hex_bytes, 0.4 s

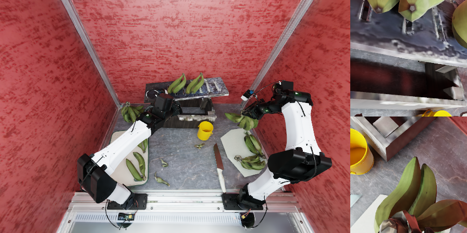R 404 503 448, -32 81 49, 71 -14 69, 26. L -2 490 472, 32 48 82, 87 -49 -6, 68. Camera 797, 1 77 63, 100 -1 0

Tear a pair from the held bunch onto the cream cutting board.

86F5D07898B580F6B8D3573E7F57B280064876748C
